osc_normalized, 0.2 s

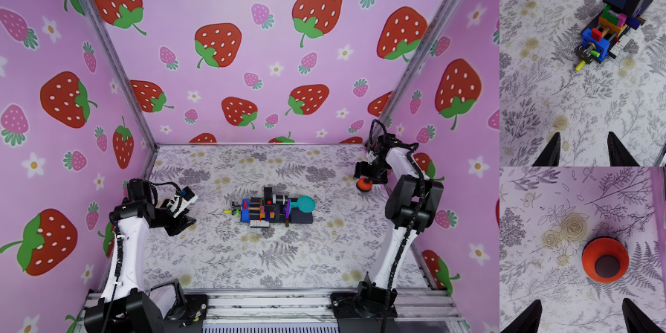R 459 -434 89, 22 -1 -97, -27 -96 -5, 77. L 240 268 183, 41 -53 -74, -79 -61 0, 44. Camera -123 66 883, 64 0 -77, -1 -100 0

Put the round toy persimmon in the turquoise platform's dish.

[-0.005, -0.042, -0.041, -0.008, 0.007, -0.053, -0.69, 0.000, 0.000, 0.000, 0.000, 0.000, 0.000, 0.03]
